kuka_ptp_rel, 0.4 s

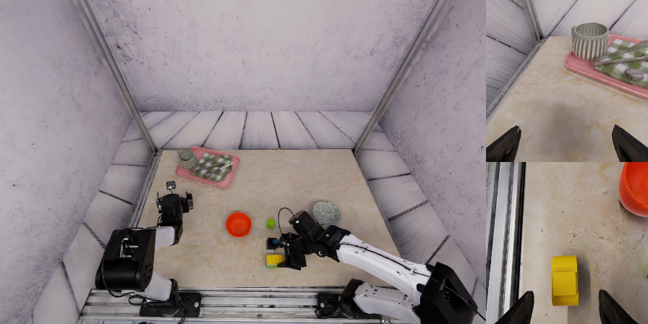R joints 44 68 37 -36 -26 -41, 142 -78 94, 0 55 -83, 100 -1 -1, 59. L joints 2 90 25 38 -15 -3, 386 351 97, 87 26 -42, 25 -96 -8, 88. Camera -95 51 895, 65 1 -76, 1 -100 0

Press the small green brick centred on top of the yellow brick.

R: PTP_REL {A1 -5.21, A2 16.84, A3 16.35, A4 -0.70, A5 7.52, A6 6.43}
R: GRIP(60.3)
